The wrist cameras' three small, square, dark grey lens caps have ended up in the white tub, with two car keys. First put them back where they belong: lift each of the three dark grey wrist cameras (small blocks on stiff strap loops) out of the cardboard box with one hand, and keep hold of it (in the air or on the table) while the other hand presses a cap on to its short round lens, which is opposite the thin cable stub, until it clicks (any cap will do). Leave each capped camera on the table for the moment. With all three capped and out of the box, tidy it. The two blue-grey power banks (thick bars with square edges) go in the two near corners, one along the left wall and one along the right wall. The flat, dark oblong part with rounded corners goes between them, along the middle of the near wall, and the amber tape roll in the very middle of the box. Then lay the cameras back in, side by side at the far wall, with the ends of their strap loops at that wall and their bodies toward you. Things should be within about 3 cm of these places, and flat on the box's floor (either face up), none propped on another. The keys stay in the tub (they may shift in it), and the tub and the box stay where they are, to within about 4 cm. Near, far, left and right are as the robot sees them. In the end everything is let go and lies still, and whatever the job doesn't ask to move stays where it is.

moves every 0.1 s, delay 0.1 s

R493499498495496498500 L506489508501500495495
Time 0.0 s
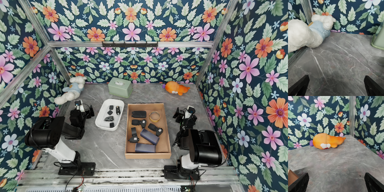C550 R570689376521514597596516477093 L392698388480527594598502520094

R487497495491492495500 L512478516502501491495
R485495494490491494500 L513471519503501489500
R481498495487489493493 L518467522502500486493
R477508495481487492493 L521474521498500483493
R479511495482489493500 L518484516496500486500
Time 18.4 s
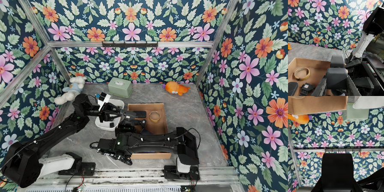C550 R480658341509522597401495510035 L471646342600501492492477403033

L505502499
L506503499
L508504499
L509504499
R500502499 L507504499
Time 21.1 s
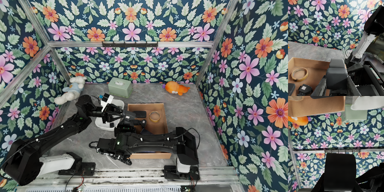C550 R478659341508523597401493510035 L474647342600501492492475403033

hold
R498499499 L501501498
R498500499 L501501498
R497500499 L500501498
R497500499 L500502498
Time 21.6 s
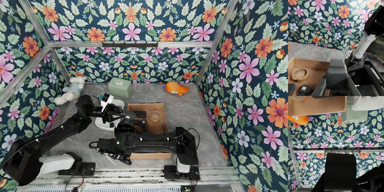C550 R479659341508523597401495510035 L475647342600501492492475403033

R497500499 L500501498
R497500499
R497499499
R497499499
R497499499
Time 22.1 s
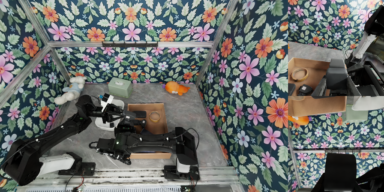C550 R479659341509523597401495510035 L475647342600501492492475403033

R497499499 L500501499500501500515
R497499500 L501501498500501500515
R499500499 L496500499500501500513
R506495501 L489500503
R515494501503501501490 L480498506
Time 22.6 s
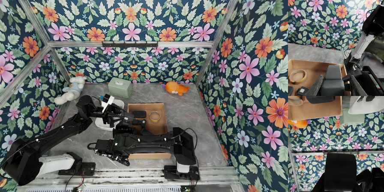C550 R476661340507526596401493509035 L476647340599501489490477403046

R522495501504501500490 L473495507
R532500507501507505490 L474506507494495505500
R539501515498513511490 L478518508490493509500
R543503521496519516490 L483525508487490512500
R548507525495522517490 L485527510485488514500
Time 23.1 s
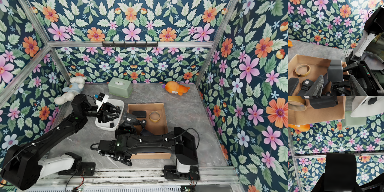C550 R480665341510529595401489513035 L468648343600504494495473404046

R549508523494523518490 L486525511486486514500
R548510521494522518490 L486524512486485515500
R548510520494522518490 L485524512486484515500
R548511519494522518490 L485523512486484515500
R546510519494522519490 L484523512486484515500
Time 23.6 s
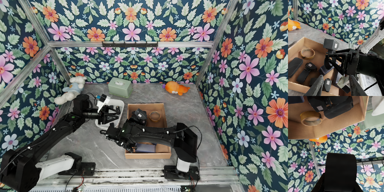C550 R493672350527544586412474541035 L465657345598519505513458410046

R545510519494522519490 L484522511486484515500
R544510519494522519490 L484522511486483516500
R543510518494522519490 L484521510486483516500
R542510517494522519490 L484520509485484515500
R542509516494522519490 L484521508485484515500
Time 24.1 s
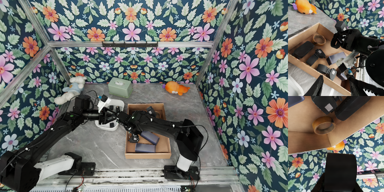C550 R507678360537560571433464565035 L462664349591537518536450421046

R541509516494522519490 L484522508484484515500
R541508516494521519490 L484523508483484515500
R540508515494521519490 L484523508483484515500
R538507515494521519490 L484523507483484515500
R537506516494521519490 L483522506484484515500
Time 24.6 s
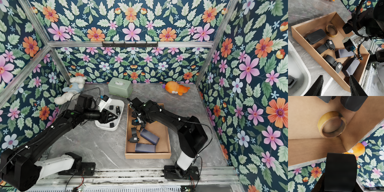C550 R521685368540576552461463584035 L458671352580554525556446437046

R535505517494521519490 L482522507484483515500
R533504519494522519490 L482521507484483516505
R533506518493522518490 L481521507484483516505
R533505516492521518490 L481521506484484516500
R535503514491521518490 L479521505484483515500
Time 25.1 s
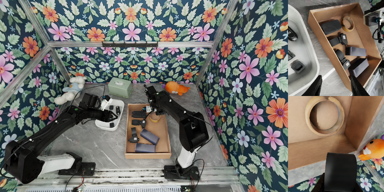C550 R534688378532588535493465594035 L455678355566571527574448457050

R535500513491521517490 L479521504484484515500
R535499512490522517490 L479520504484484515500
R535499510489522517490 L480519504484484516500
R535499508489522518490 L479519503484484516500
R535500506488522518490 L478520502484483516500
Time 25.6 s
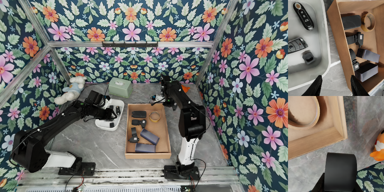C550 R548689389519596520523476594035 L451685359549584523587455478050

R534501505487522518490 L477520501484483516500
R529512503487520517490 L478520500484484516500
R526523500487519516490 L479520500484485515500
R518523493489515512490 L480516498487487513500
R510527491492511508490 L481518496488488512500
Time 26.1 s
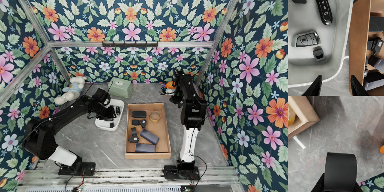C550 R560695397502600506547493588035 L448692362533593516594467498050

R505529490495508505490 L481519496488489511500
R502534491497506503490 L482521497488489511500
R504530492498506502490 L483517497490491510500
R505527495499505501490 L484517496492492509500
R505523497500505501490 L486515496493493507500
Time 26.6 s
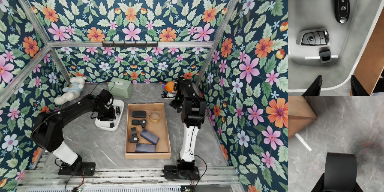C550 R561708396497600501551500586035 L446700362523597510597476510050

R505522495499505500490 L487516496493494507500
R505520494498505500490 L488517495493495506500
R505517493498505500490 L488516494494495506500
R505514492498505500490 L488514493494496506500
R505512491498505500490 L487514492494496506500
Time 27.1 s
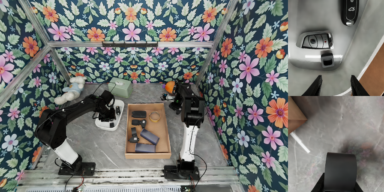C550 R561715397497600503551499586035 L445704364520598508597479514050

R505511491497505500490 L487515491493496506500
R505512491497505500490 L486515491493496506500
R505512490496505500490 L486514491493496506500
R505510489496505500490 L487512490494497505500
R505507488496505500490 L487510490494497505500
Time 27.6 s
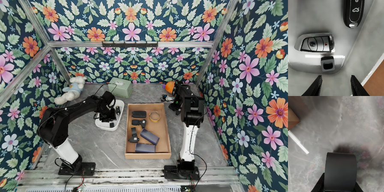C550 R561718398497600504551498586035 L445706364518598508597481516050

R505507488496505501490 L487508490494497505500
R505507487495505501490 L487507490494498505500
R505507487495505501490 L487507490494498505500
R505507487496505501490 L487507490494498505500
R504507488496504500490 L487506490494498505500
R502507489496503501490 L490505491495498504500
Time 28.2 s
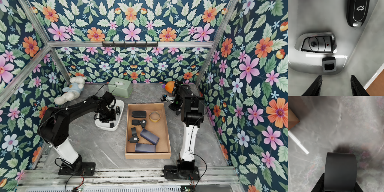C550 R561718398497600504551498586035 L445708364517598507597482517050

R502507489496503501490 L493503494497499502500
R502507489496503501490 L495501497
R502507489496503501490 L497500499
R502507489496503501490
R502507489496503501490
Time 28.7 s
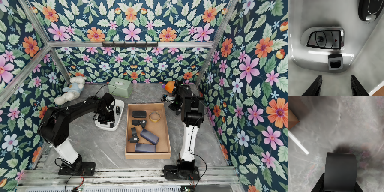C550 R561718398497600505552497585034 L442709361514599502597486519050

R502507489496503501490 L501498502
R502507489496502501490 L501499502
R502507489496502501490 L501498501
R502507489496502501490 L501499501
R502507489496502501490 L501499501
R502507489496502501490 L501499501
R502507489496502501490 L501499501
R502506489496502501522 L501498501
R502505489496502501522 L501499501
R502500489496502501519 L501499501
R503490495
R503476496
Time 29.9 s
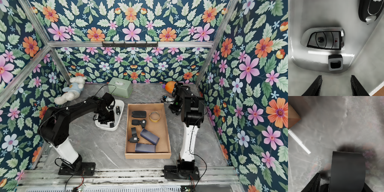C550 R561720396496600502553500585055 L442709361514599502597486519050

R504461497
R490445493501498502500
R476434489502494504500
R463427481503491506500
R468438487504492505500
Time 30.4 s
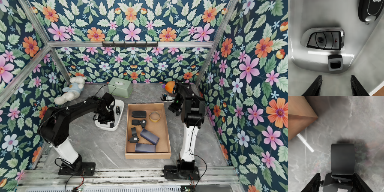C550 R559711393494600499552504586055 L442709361514599503597486519050

R464437485505490506500
R465449483504490506500
R461454481504490506500
R457456481505489506500
R456464480505489507500
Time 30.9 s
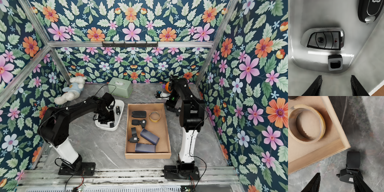C550 R544697388488599500541505591055 L442709361514599503597486519050

R457472478504491506500
R457479477503491506500
R470481485503494505500
R469481488505495505500
R467480488506495506500
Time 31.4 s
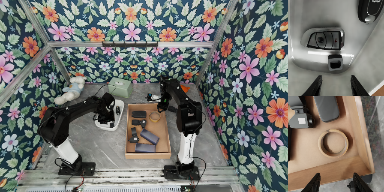C550 R529694381482598498529508595055 L442709361514599503597486519050

R459480484506494506500
R467478489506495506500
R467481490506496506500
R467485489506496507500
R461488485506494507500
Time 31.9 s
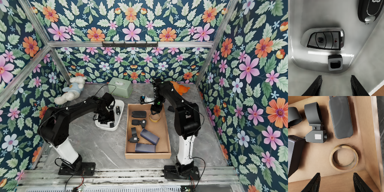C550 R516694376477597497521508597055 L442709361514599503597486519050

R467485489506495507500
R468488492507495507500
R468492493507496508500
R465495490507494508500
R468492492507495507500
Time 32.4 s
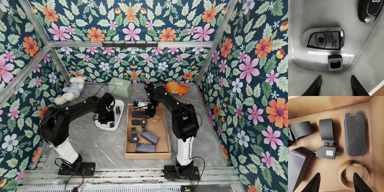C550 R504698370473596495513509599055 L442709361514599503597486519050

R474491498507496507500
R480492501507498507500
R483494501506498506500
R484495500505498506500
R484493501505498505500
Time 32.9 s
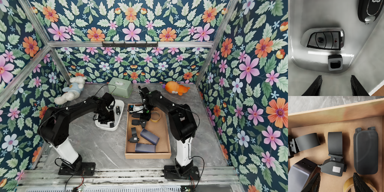C550 R497702367470595495508507599055 L442709361514599503597486519050

R486493501505498505500
R487493501504498504500
R488494500504498504500
R489495501503498504500
R490496500503498503500
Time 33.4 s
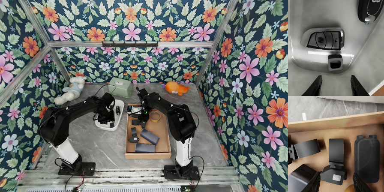C550 R493704366467594497505505600055 L442709361514599503597486519050

R491494500503499503500
R493493500502499503500
R494493500
R495491501
R495491501
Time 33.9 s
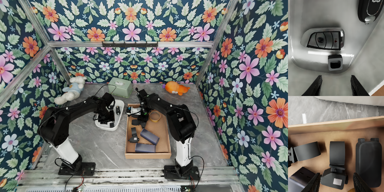C550 R492705366466594497505504600055 L442709361514599503597486519050

R496492501
R496492501
R496492502
R497492502
R498493502
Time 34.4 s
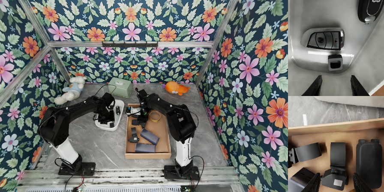C550 R492705366466594497504505600055 L442709361514599503597486519050

R498493503
R498493503
R498493503
R499494502
R500496501
hold
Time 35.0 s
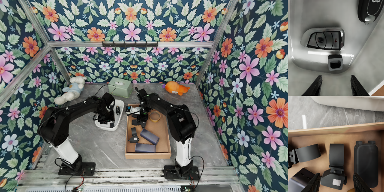C550 R491703366464593498504503600055 L442709361514599503597486519050

hold
hold
hold
L498496500500499502487
L497492500499499504487
L496488500499499505478
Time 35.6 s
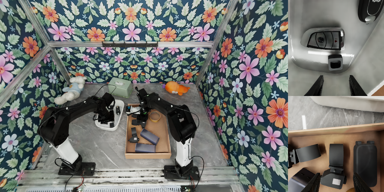C550 R491703366464593499504503600055 L442709361514599502597486519042

L495486502500499506485
L494494500499499507486
L494501498498499508493
L495506498498498509500
L496509500498498509500
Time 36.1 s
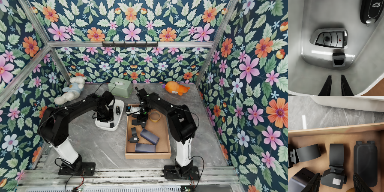C550 R491703366464593498504503600055 L440706362508600502598491519018

L498510500498498508500
L499508500498499506500
L500505500499499504500
L501504500499499503500
L501504500499499503500
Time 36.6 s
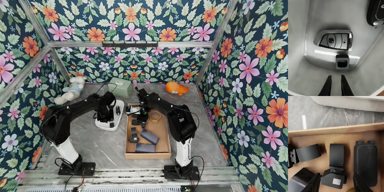C550 R491703366464593498504503600055 L439707362503600502598496520018

L502504500499499503500
L501504500
L500503500
L499501500
hold
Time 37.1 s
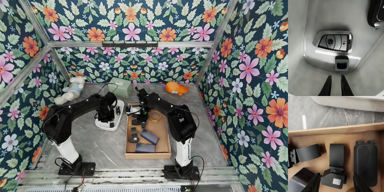C550 R491703366464593498504503600055 L439708362501600502598499521018

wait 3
L500504499
L501507499
L500510499
L500513497
L499514497
L499515497
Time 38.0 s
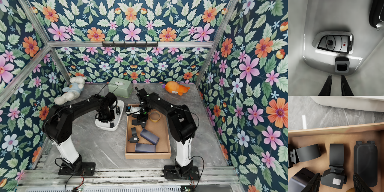C550 R491703366464593498504503600055 L439709362501600502598499521018

L499512498
L499509498
L499507498
L499506497
L499506496
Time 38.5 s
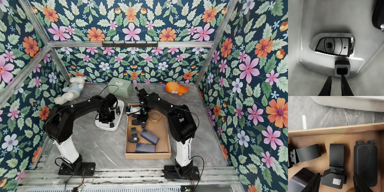C550 R491703366464593498504503600055 L439712362501600502598499521018

L499504497
L500502499
hold
hold
hold
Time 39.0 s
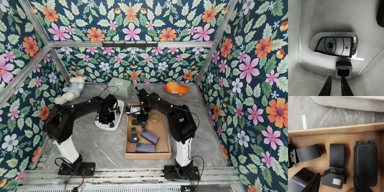C550 R491703366464593498504503600055 L439713362501600501598499521018

L500501499
L500502500
L500505500
L500507500
L500510500
L501510500
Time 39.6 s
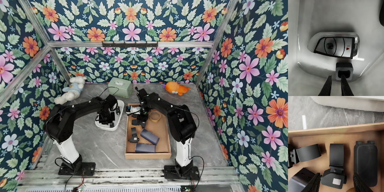C550 R491703366464593498504503600055 L439715361500600501598499521018

L501510501
L501507502
L501504502
L501501502
hold
